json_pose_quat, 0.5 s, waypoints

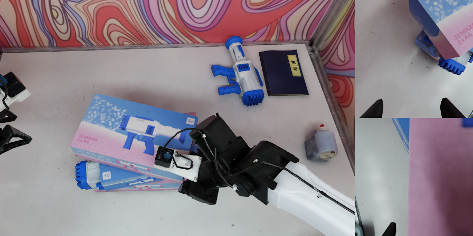R 214 -49 157, 14 49 -86, 96 -28 -1, 41. L 305 301 252, 32 -40 -86, -77 -64 1, 65. Camera 20 -17 795, 49 -3 -87, -3 -100 2
{"right": {"position": [0.214, -0.049, 0.157], "rotation": [0.162, -0.771, -0.579, -0.210], "gripper": 0.041}, "left": {"position": [0.305, 0.301, 0.252], "rotation": [0.119, 0.873, -0.409, 0.237], "gripper": 0.065}}

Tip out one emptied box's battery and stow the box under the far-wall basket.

{"right": {"position": [0.213, -0.050, 0.159], "rotation": [0.164, -0.770, -0.579, -0.213], "gripper": 0.000}}
